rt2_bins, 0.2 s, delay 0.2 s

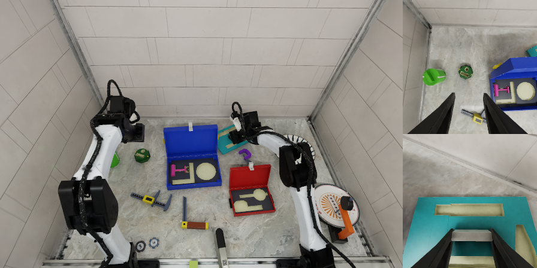R 606 -120 30, 59 33 -73, 49 -87 0, 60. L 440 322 220, 53 1 -85, 2 -100 0, 49. Camera -122 66 886, 65 -1 -76, -1 -100 1

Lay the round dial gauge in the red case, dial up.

0 123 126 138 128 130 128 42 128 128 128 128 128 128 114
